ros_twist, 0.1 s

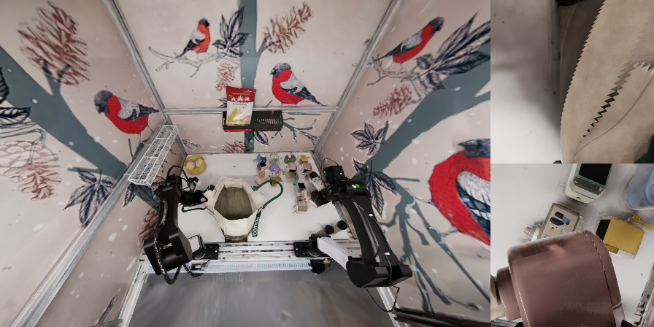R 196 -316 236, 33 -6 -94, 32 -93 17, 57. L 221 280 174, 25 -53 -81, -4 -84 54, 10. Camera -120 59 884, 65 -1 -76, -2 -100 0

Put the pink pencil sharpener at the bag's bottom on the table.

right_twist: {linear: {x: -0.016, y: -0.093, z: -0.112}, angular: {x: 0.11, y: 0.20, z: -0.38}}
right_gripper: {position: 0.017}
left_twist: {linear: {x: 0.000, y: 0.000, z: 0.000}, angular: {x: 0.00, y: 0.00, z: 0.00}}
left_gripper: {position: 0.005}
